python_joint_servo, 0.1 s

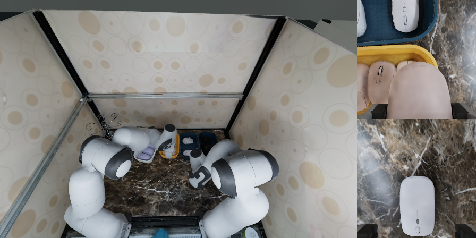R joints 28 1 -16 -168 -27 160 14, 289 -238 82, -8 -18 -98, 94 -35 -1, 75. L joints -24 23 -11 -122 13 146 95, 471 -26 134, 4 2 -100, -100 9 -4, 57. Camera -91 -49 1128, 66 -4 -75, -3 -100 3
right.servo_j([0.494, 0.025, -0.282, -2.928, -0.475, 2.792, 0.250])
right.gripper.move(0.075)
left.servo_j([-0.420, 0.408, -0.198, -2.137, 0.219, 2.543, 1.663])
left.gripper.move(0.057)

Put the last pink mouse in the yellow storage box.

right.servo_j([0.493, -0.008, -0.285, -2.948, -0.525, 2.787, 0.285])
right.gripper.move(0.076)
left.servo_j([-0.386, 0.510, -0.213, -2.012, 0.172, 2.501, 1.724])
left.gripper.move(0.016)
